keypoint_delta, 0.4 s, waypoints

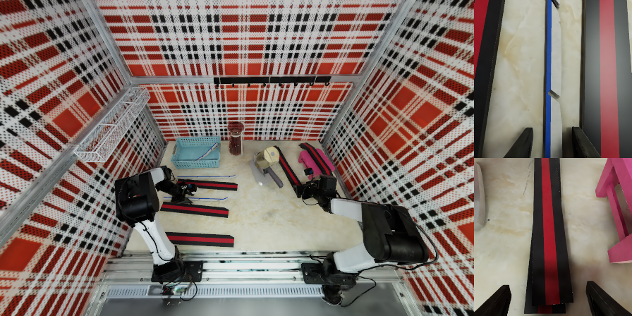R 349 753 425, -20 66 73, 96 0 27, 76. L -254 784 366, 57 82 -2, -3 0 -100, 38. Camera 798, 0 77 64, 100 0 0

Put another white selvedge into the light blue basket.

R500499500500501500500501500 L500499500502498493502500502
